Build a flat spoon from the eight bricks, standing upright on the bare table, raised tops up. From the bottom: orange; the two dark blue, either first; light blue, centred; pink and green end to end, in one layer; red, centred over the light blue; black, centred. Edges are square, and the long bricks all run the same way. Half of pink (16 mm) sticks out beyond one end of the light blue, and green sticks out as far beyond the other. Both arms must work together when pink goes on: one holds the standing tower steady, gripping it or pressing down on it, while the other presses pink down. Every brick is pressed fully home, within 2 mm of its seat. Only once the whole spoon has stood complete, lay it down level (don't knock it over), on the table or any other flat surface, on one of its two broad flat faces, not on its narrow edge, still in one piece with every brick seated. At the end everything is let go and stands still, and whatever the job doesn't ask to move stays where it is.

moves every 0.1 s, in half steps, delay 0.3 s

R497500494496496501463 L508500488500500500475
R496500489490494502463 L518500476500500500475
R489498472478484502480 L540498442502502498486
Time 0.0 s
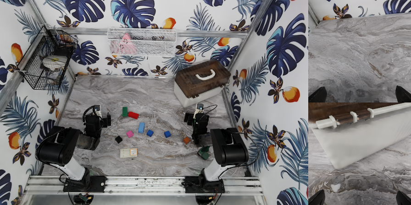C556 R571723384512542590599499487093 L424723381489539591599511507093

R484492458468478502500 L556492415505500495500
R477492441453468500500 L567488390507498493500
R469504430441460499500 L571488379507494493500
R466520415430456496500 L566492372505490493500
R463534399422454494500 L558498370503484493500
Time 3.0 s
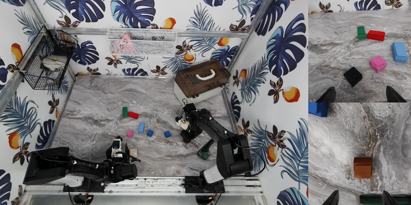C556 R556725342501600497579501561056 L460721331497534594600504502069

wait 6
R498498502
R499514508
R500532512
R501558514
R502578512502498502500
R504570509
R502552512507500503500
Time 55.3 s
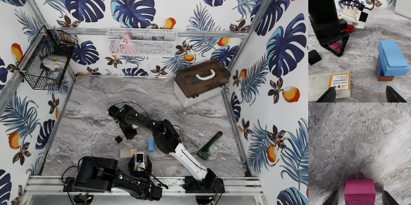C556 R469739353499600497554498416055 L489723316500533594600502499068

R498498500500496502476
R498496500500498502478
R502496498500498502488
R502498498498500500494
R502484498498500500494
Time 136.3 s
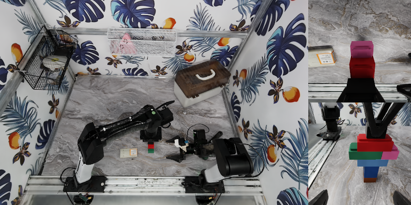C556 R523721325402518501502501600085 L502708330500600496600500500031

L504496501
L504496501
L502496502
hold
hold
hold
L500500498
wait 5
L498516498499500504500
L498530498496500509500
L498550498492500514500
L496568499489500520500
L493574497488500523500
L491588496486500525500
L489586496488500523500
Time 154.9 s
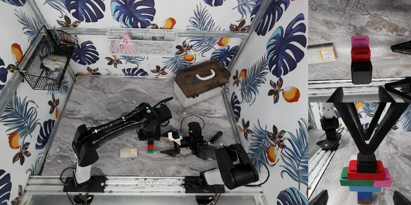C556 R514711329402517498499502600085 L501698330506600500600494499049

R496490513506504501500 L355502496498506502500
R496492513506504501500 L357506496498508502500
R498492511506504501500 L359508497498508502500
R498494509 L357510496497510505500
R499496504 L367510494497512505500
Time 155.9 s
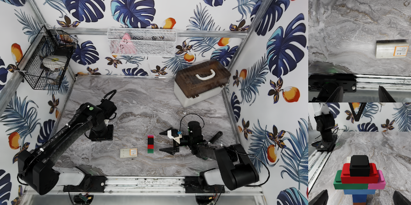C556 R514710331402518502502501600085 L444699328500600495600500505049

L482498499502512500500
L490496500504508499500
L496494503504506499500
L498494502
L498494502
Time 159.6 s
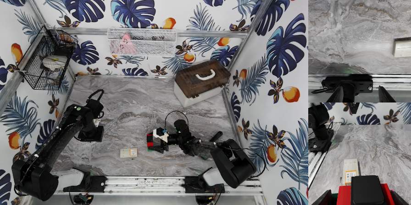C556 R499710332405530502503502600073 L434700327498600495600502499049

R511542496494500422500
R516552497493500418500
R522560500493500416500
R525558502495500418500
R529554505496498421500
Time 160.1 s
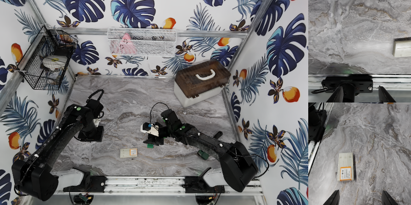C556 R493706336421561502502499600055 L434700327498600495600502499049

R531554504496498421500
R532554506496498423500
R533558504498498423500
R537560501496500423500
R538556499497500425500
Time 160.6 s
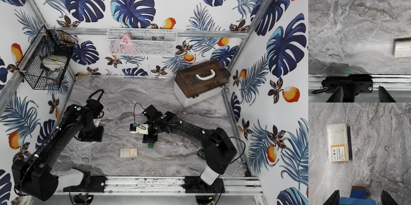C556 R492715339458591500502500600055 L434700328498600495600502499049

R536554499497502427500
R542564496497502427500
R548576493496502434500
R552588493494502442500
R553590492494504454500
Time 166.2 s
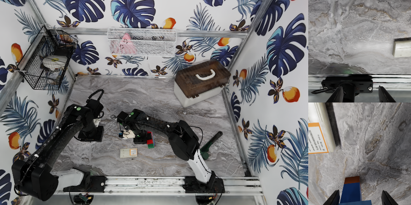C556 R491725341515599505499495600055 L434700328498600495600502499049

R508512501492500514500
R510510498492498514500
R510510498492498514500
R508510499492498514500
R508510497492498512500
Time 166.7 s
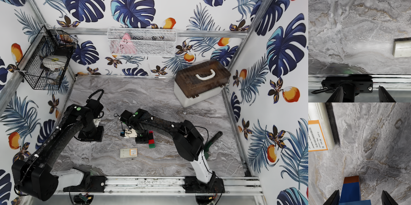C556 R493724342509599505501495600055 L434700328498600495600502499049

R507510495492496512500
R507510495494496511500
R505510495494496509500
R505510495493496507500
R503510495493496505500
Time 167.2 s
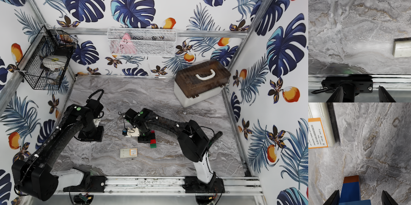C556 R494724342502600504501496600055 L434700328498600495600502499049

R503512495492498503500
R505512495494498503500
R505512495494498503500
R503512495494498503500
R505512495494498501500
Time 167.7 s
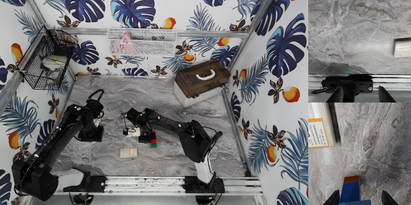C556 R494724342499600504501496600055 L434700328498600495600502499049

R505512495494496501500
R503512495494498501500
R505512495494498501500
R505512495494498501500
R503512495494498501500
R505512495494498501500
R505512495494498501500
R504504497494498501500
R502496498494498501500
R498484498494498501500
R492472501494496503500
R490462500495496505530
R495456495493496507530
R496434487491494516516
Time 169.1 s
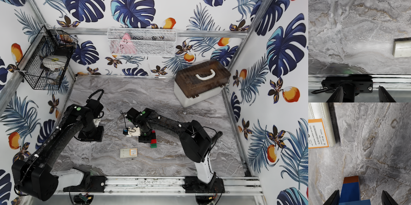C556 R494723342498600504501496600055 L434700328498600495600502499049

R493412483490492522500
R495384483491488538500
R498364480493486550500
R516374477493486562500
R528400475490486569500
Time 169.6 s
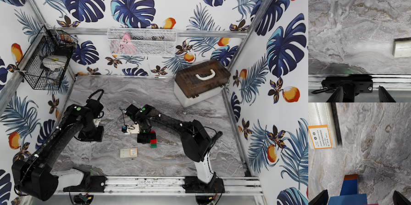C556 R492718343494600502501498600084 L434700328498600495600502499049

R538438473489484573500
R533454480492484579500
R526458485497484584500
R520450488502482589500
R516448489506482590500
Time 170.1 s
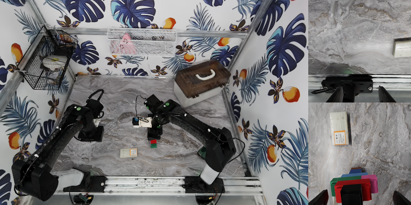C556 R501703341462593497500503600084 L434700328498600495600502499049

R516450489507480592500
R514464487509480592500
R516474489509482592500
R510486488512482585500
R505492493514484579500
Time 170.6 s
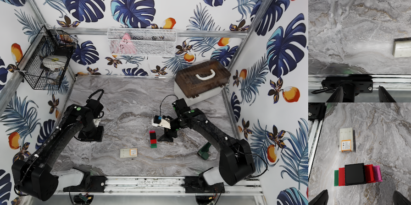C556 R512704341427568494499509600084 L434700328498600495600502499049

R499498496514486567500
R499498496514488556500
R498486498516490544500
R496478501515492536500
R498472498511494528500
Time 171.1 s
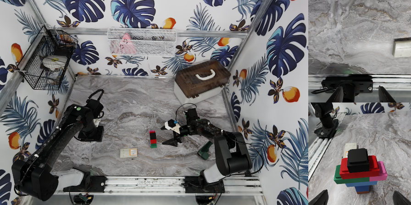C556 R517712340407535491494510599084 L434700328498600495600502499049

R497472496508496521500
R499472494505496517500
R499474494503496516500
R499474494501496514500
R501476492500496512500
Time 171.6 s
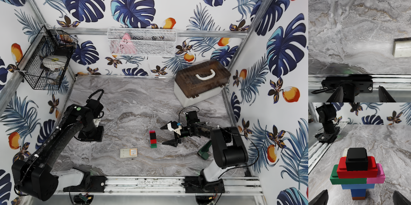C556 R516713341404525491491503600084 L434700328498600495600502499049

R501480494500496510500
R501484494501498508500
R500488498
R500492500
R500496500
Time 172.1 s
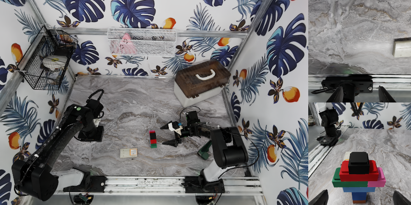C556 R516711340403520490490502599084 L434700328498600495600502499049

hold
hold
hold
hold
hold
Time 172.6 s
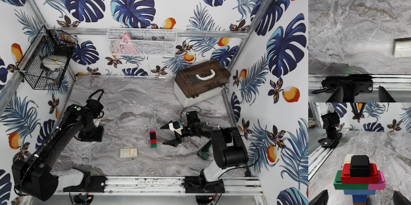C556 R516710340402518489489501599084 L434700328498600495600502499049

hold
hold
hold
R486504499499500494500
R469508498500500490500
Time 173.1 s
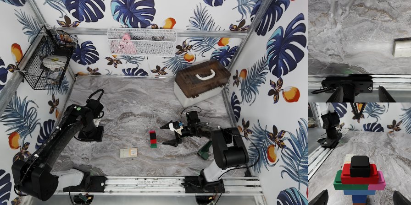C556 R516710340402518489489500599084 L434700328498600495600502499049

R446516496501500486500
R424522498503502485500
R434520508504504487500
R451512519505508493500
R472506527505510495500
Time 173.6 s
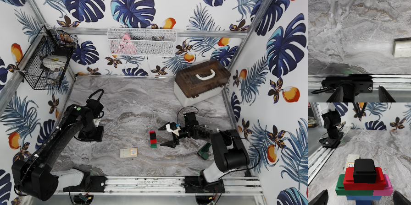C556 R512711337403521487487503599084 L434700328498600495600502499049

R483510519503508495500
R490514512501506496496
R491514508
R493516505501502496495
R493516505
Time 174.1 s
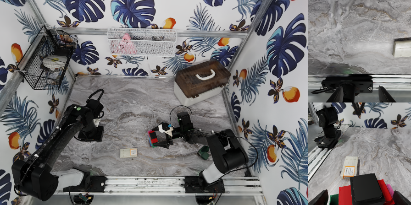C556 R505712338404524489489502599084 L434700328498600495600502499049

R494512503501500496495
R497506505
R497502505502500500473
R499502504502502500475
R499504504502502498480
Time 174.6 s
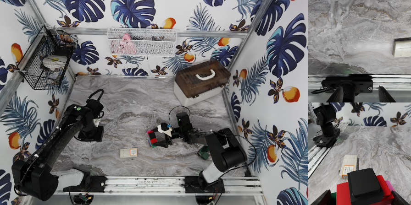C556 R504713338404525489490503599077 L434700328498600495600502499049

R500504502500502498484
R500504502500502498484
R500504502500500498484
hold
hold
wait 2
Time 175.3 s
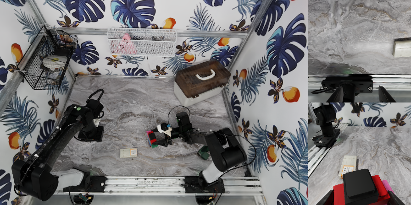C556 R504713338404525489490502599067 L434700328498600495600502499049

hold
R502502498500500500514
R502500500
R502500500500500500509
R502496498
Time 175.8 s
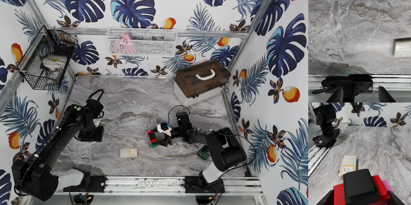C556 R504713339404525489489502599068 L434700328498600495600502499049

R502494498498500500506
R500492498498500500507
R498492498498492500500
R496488501500484502500
R494486501501474504500
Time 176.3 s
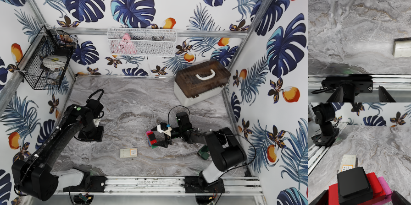C556 R504714339404526490490502599083 L434700328498600495600502499049

R495488495501466506500
R497492486497464507500
R502494479497466505500
R507496474495478505500
R509496474496486503500
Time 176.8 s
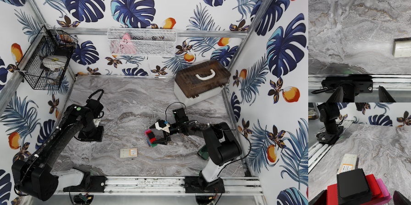C556 R502713342406528479479501598085 L434700328498600495600502499049

R508496478497494505500
R504492489497496505500
R501490496497498505500
R502490498495500505500
R500490498495500505500
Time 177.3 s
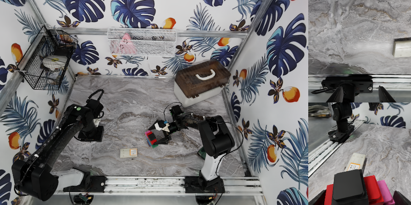C556 R502714339409528468467501594085 L434700328498600495600502499049

R500490500495502505500
R500490500495502505500
R500490500497500505500
R498490498
R498492498
R498494500
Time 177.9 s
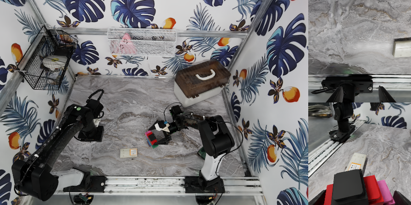C556 R502714339409527468466501594085 L434700328498600495600502499049

hold
hold
hold
hold
hold
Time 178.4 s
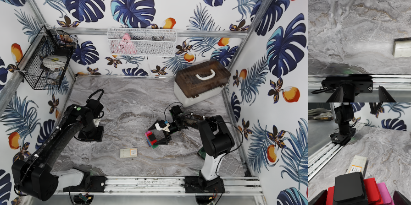C556 R502712339409525467466501594085 L434700328498600495600502499049

R499500504
R499500504
R497502507
R496502509500500500506
R496502511500500500506
R496502511
R496500509
R495500507
R496500509
R497502507
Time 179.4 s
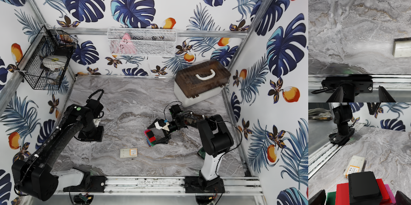C556 R502712340409525467466501594091 L434700328498600495600502499049

R499502504
hold
hold
hold
hold
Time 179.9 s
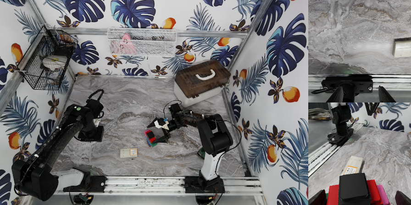C556 R501712342409525467466500594091 L434700328498600495600502499049

hold
hold
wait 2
R500498498
R500494498
R499494496500496500500
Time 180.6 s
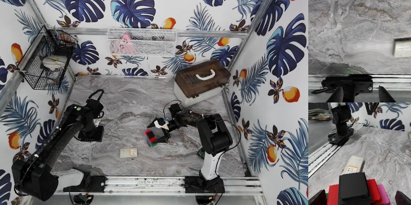C556 R501712342409525467466502594091 L434700328498600495600502499049

R497492496500494500500
R497494492502490500500
R497498486500486500500
R498502480500484500500
R498502478500484500500
R499502474500482500495
R497502474500482500495
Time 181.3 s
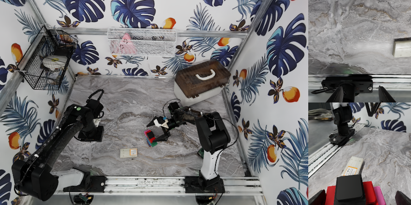C556 R501711343410525464463501593091 L434700328498600495600502499049

R499504474498484498495
R501506471498486498500
R502504475497488496500
R501504482499492496500
R501502484499494496500
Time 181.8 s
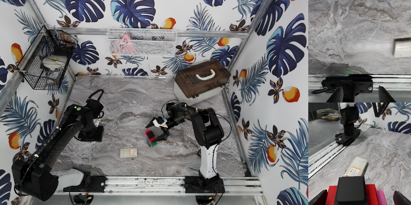C556 R500711342413524457456500590085 L434700328498600495600502499049

R501504484499494496500
R501504484499494496500
R500504488
R501506494
R502506498
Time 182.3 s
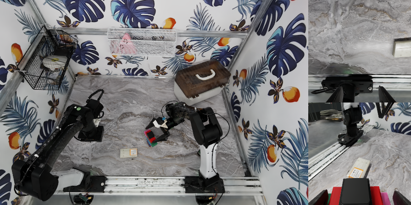C556 R500711340414523454453501588085 L434700328498600495600502499049

R502504500
hold
hold
hold
hold
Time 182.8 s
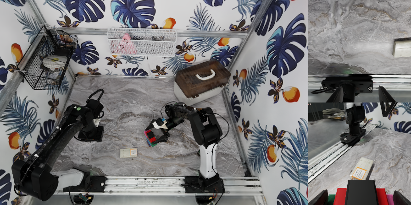C556 R500712339416525453451501587085 L434700328498600495600502499049

R500502502500502500495
R500502500500502500495
R500504500500502500492
R500506500500500500494
R500504500498500500491
R500504498498500500494
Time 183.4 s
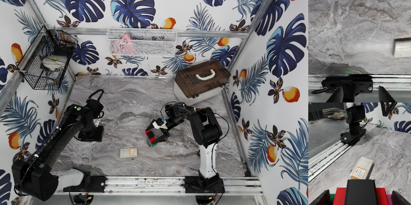C556 R500712339416525453451501587079 L434700328498600495600502499049

R500504498498500500479
R500502498500500500481
R500502498500500500488
R502500498500500500489
R502502498500500500489
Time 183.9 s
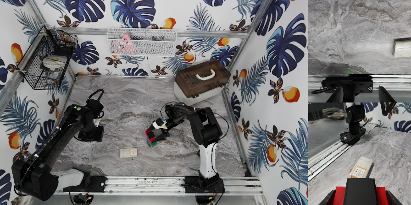C556 R500712339416525453451501587063 L434700328498600495600502499049

R502502498
R502500498
R500500498
R502492500
R502482500
R502472502503502495490
R500462502506502489490
R494462501514504475490
R488464500522504465490
R484474503527508457490
R484488511528512450490
R487502519526518444490
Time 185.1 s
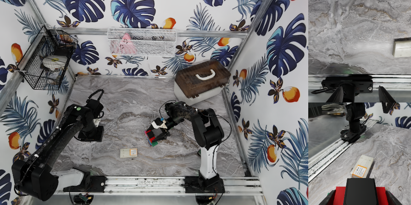C556 R500710338418533453451503587063 L434700328498600495600502499049

R488508525528522442490
R490508532530524444490
R489504541533526447490
R490496547531524456490
R492492544528524462490
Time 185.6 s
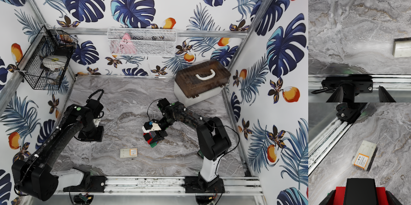C556 R497711336434564461454506589063 L434700328498600495600502499049

R493486540524520475490
R496488531517516483490
R496486525513512492490
R494480523510508498490
R492478522509506502490
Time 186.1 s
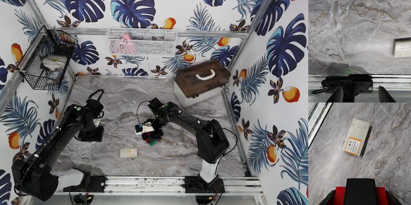C556 R496715339452584476464506593063 L434700328498600495600502499049

R489478520509504504490
R487478519509504504490
R489480516507504505490
R492484512505502503490
R495488507
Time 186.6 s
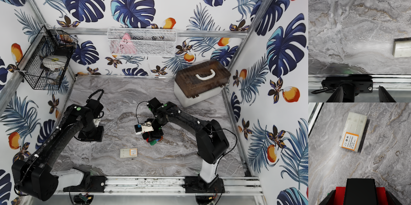C556 R496715341455587479467505594063 L434700328498600495600502499049

R496492503
hold
hold
hold
R498500500504500497490
